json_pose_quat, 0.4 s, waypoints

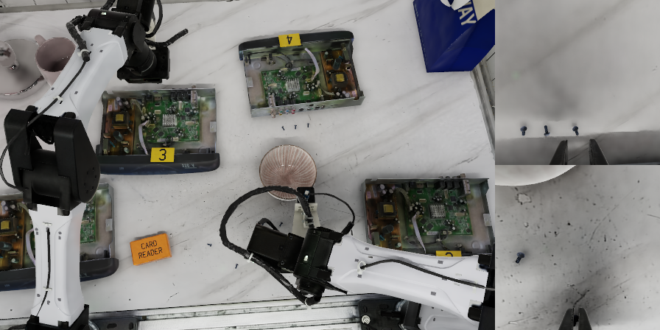R 138 -114 24, 26 -9 -96, -7 -99 7, 4. L 526 172 34, 23 -6 -97, -8 -100 4, 18. Camera 39 -1 833, 32 -2 -95, -7 -100 0
{"right": {"position": [0.138, -0.114, 0.024], "rotation": [0.040, 0.990, -0.031, 0.135], "gripper": 0.004}, "left": {"position": [0.526, 0.172, 0.034], "rotation": [0.027, 0.992, -0.037, 0.116], "gripper": 0.018}}

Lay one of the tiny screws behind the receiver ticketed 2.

{"right": {"position": [0.190, -0.167, 0.086], "rotation": [0.036, 0.995, -0.033, 0.085], "gripper": 0.000}, "left": {"position": [0.468, 0.157, 0.089], "rotation": [0.018, 0.972, -0.218, 0.090]}}
